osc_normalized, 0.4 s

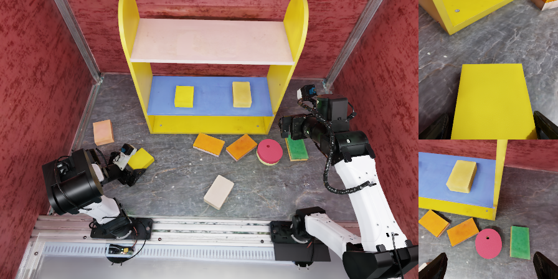R 279 -249 291, 74 16 -65, 21 -98 -1, 90. L 246 303 18, 62 -51 -59, -64 -77 -1, 86. Camera -191 22 923, 53 -1 -85, 2 -100 2

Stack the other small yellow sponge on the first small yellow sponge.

[0.000, 0.000, 0.000, 0.000, 0.000, 0.000, -0.99, 0.002, 0.004, -0.001, 0.003, 0.001, 0.003, -0.69]
